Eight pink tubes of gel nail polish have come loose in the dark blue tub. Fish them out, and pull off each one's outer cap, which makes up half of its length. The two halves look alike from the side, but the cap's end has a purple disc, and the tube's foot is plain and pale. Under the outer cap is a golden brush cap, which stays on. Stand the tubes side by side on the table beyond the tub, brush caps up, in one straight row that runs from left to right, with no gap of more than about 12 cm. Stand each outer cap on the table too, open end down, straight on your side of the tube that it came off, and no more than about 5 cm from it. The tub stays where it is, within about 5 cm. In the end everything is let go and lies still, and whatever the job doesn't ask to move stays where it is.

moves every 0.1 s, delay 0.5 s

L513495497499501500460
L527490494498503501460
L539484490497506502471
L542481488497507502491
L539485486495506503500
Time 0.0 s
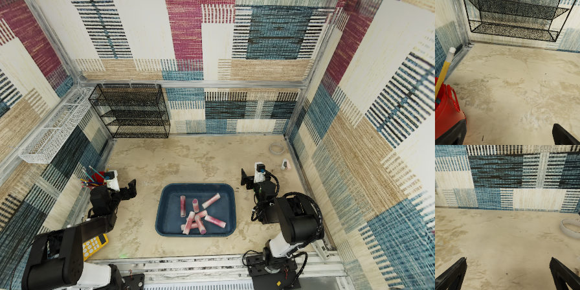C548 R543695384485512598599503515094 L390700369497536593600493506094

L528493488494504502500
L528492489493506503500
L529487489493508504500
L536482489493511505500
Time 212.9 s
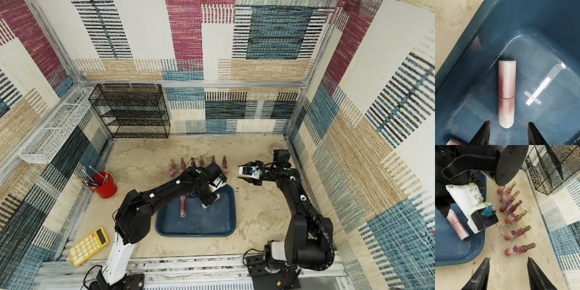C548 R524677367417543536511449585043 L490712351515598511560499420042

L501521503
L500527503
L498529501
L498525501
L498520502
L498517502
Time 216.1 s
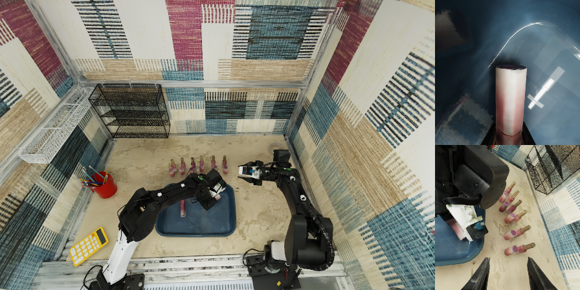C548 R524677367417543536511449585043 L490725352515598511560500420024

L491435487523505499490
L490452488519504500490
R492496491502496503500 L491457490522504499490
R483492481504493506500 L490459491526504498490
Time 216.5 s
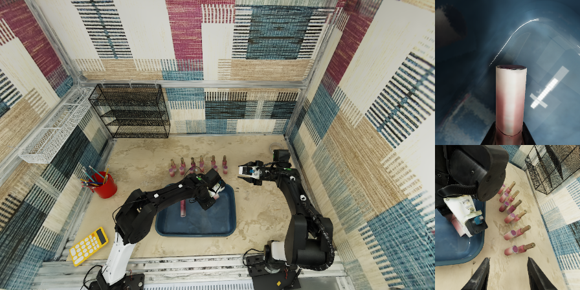C548 R524677367417543536511449585043 L488717351514597518558507419024

R475487471506489509500 L486460486527504498490
R468483462507485512500 L490453488529504496490
R471482466507486512500 L496454496526503494490
R472482466507485512500 L494457497526503495490
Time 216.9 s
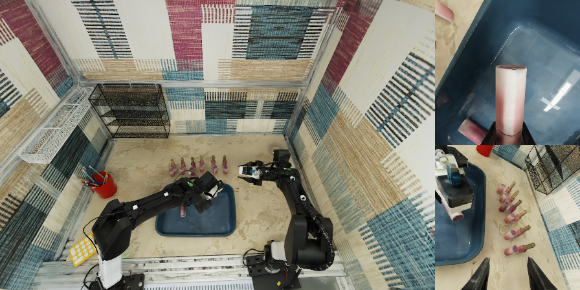C548 R524677367417543536511449585043 L484705345515593533554521418024

R471483464506484513500 L492459495526503495490
R474484467505485512500 L492463493523502496490
R473483465505484512500 L493459492524502495490
R473482465505484512500 L493456492526502494490
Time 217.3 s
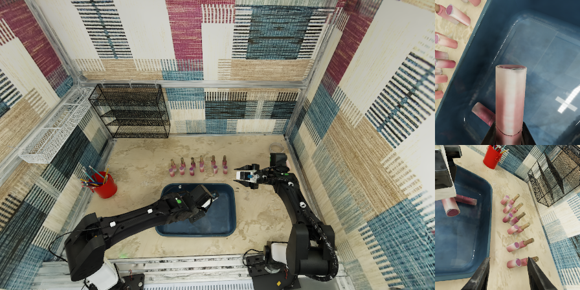C548 R517674360411535530506444583043 L478700337516585551547538421024

R476485467505485511500 L492461493523502495490
R476483466505485511500 L491459491524502495490
R475482466505484511500 L490457491525502494490
R478484469505485510500 L491461491523502494490
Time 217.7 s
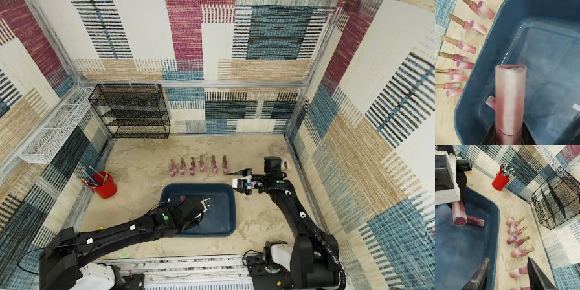C548 R508670351405525519500440580043 L473695333519574564543552427024

R477483468505484510500 L489458489524502494490
R476483467505484510500 L488456488526501494490
R481486471504486509500 L490461490522501494490
R481486470504485509500 L488459488523501493490
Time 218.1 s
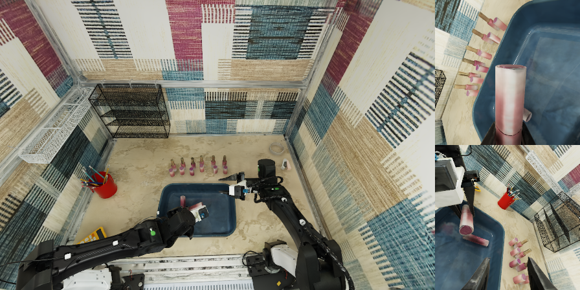C548 R499666342401515504494437577043 L469690328523561576538566435024

R479487470505484509500 L486456487524501493490
R482491473504486507500 L488462488520500493490
R483492473504485507500 L486459487521500493490
R485493474504486507500 L486459488521500493490
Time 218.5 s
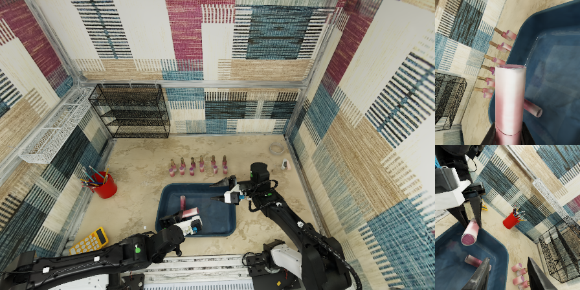C548 R491662332401506488487433573043 L465684322529545585534578447024

R485495474504486506500 L486464487519500494490
R488497476504487506500 L487464490517499493490
R492498479504489506500 L490467492514499493490
R493499481503490505500 L491471493511499493490
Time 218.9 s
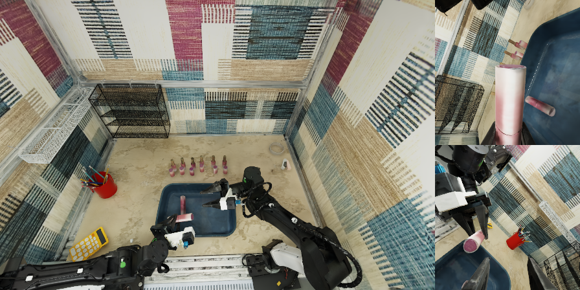C548 R485659325404500473482429568043 L461678318533528590533586461024

R495499483503491504500 L491473494509499492490
R497500487503493503500 L493475496507499492490
R497500489502494503500 L495479497504499492490
R497501490502494503500 L497481498502499492490
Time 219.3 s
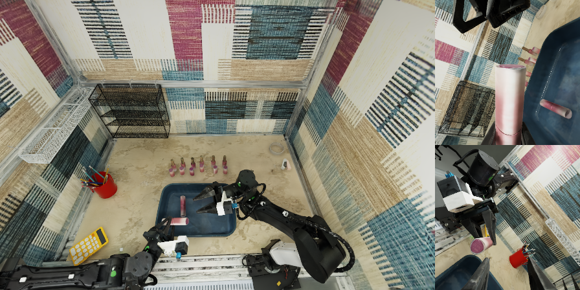C548 R479658318409496458475426563043 L458674314537513592531592475024

R496500489502494503500 L498483498501500492490
R497499488502494503500 L498484499501500492490
R497498489503494503500 L499484499501500492490
R498498492502496502500 L499486499501500493490
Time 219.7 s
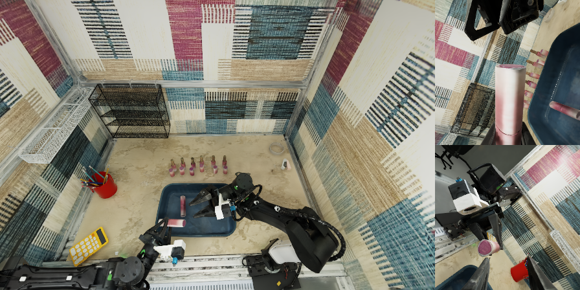C548 R478658315413494451472424559043 L456671313537506593532593482024

R499497496 L500490499500500495490
R500496498 L500493499500500497490
R499496498 L500494500
R499497499 L501495500
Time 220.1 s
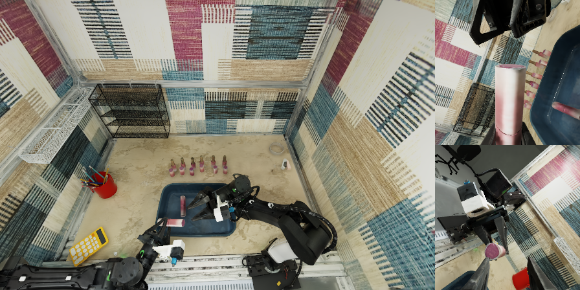C548 R476659312417493445469423556043 L455669312537504593534592483024

R499498499 L501496500
R499498499
hold
hold
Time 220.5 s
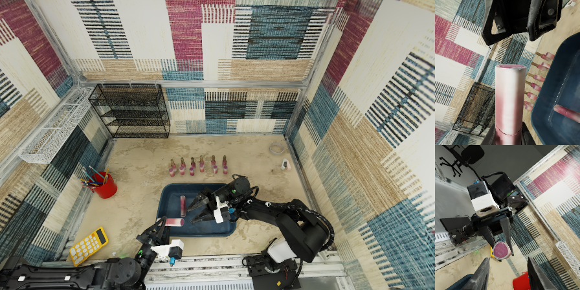C548 R476659311418493444469422555043 L455668312537503593537591483024

hold
hold
hold
R494501497
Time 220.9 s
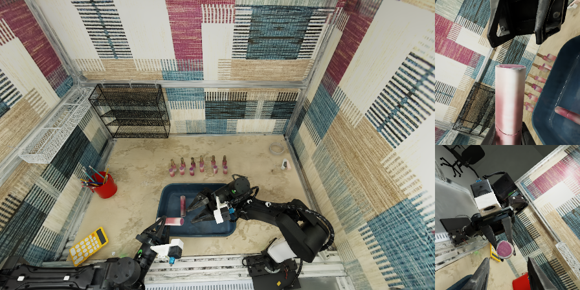C548 R476658310418493443469422554043 L455666312537502593538591483024

R489502493500502500500
R484504491
R483505494502504500500
R484506497502504500500
R486506500502504500500
R490505500502503501500
R491504501502503501500
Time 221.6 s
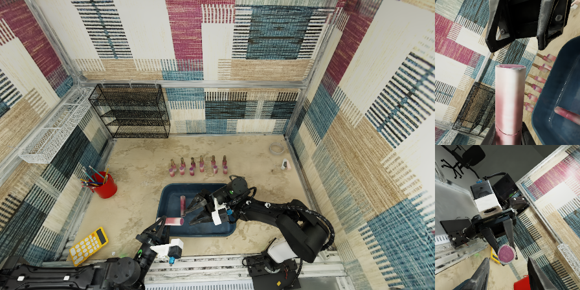C548 R473659308419493442468423555043 L455666312537502593538591483024

R491505501
R490506502
R489507502
R492507502
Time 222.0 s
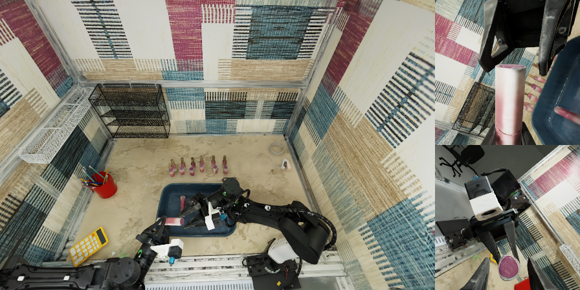C548 R469660306417493444469422555043 L455666312537502593538591483024

R495505502
R498504502
R498504502
R499504501
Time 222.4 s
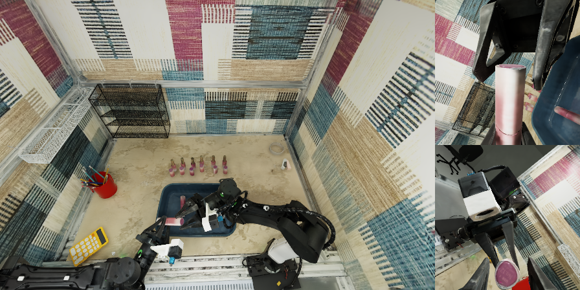C548 R466660306417493445470422555043 L455666312537502593538591483024

R499504501
R499503501
R499502501
hold
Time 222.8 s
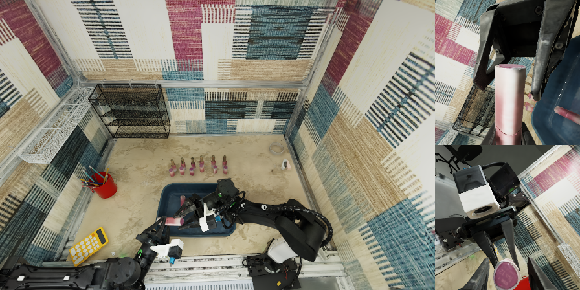C548 R466660306416493446471422555043 L455666312537502593538591483024

hold
hold
hold
R500500500500500500460
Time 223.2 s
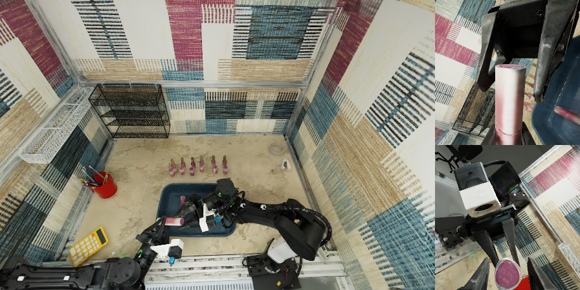C548 R465661306416494446471421554043 L455666312537502593538591483024

R500500500500500500460
R500500500500500500477
R500500500499500500477
R501500500499500500477
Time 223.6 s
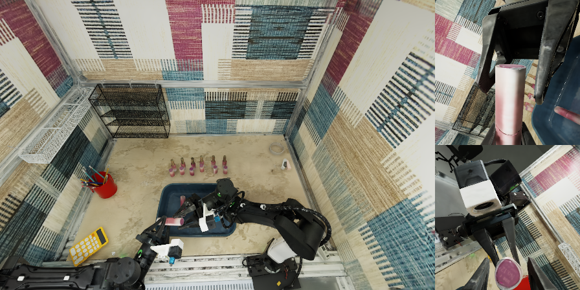C548 R465661307416494446471421554043 L455666312537502593538591483024

hold
hold
L500501500500500500519
L500501500500500500519
L500501500500500500517
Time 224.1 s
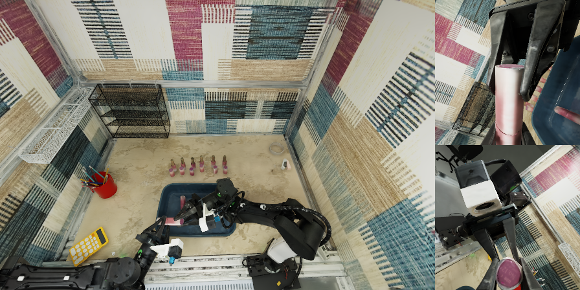C548 R465661306416494446471421554024 L455666312537502593538591483024

hold
hold
hold
R500502500 L499501501496495501500
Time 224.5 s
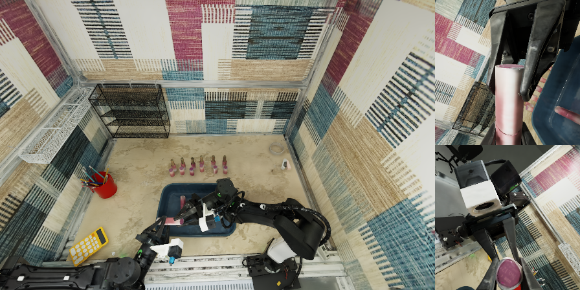C548 R465661307416494446471422555024 L455666312537502593538591483042

R500502499 L499502501493490502500
R500502499 L498501501491487503500
R500502500 L495505501491485504500
L490509502493485505500
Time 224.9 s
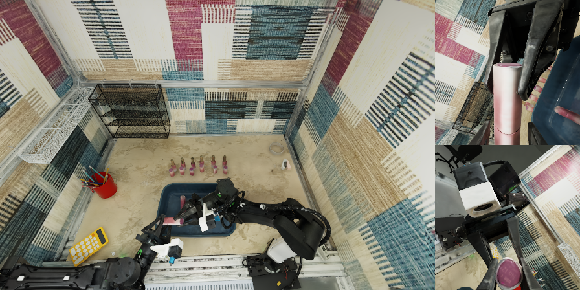C548 R465661306416493446471421555024 L455666312537502593538591483042

L488511502495485505500
L486509502496485504500
L487508501498486504500
L486506501499487504500
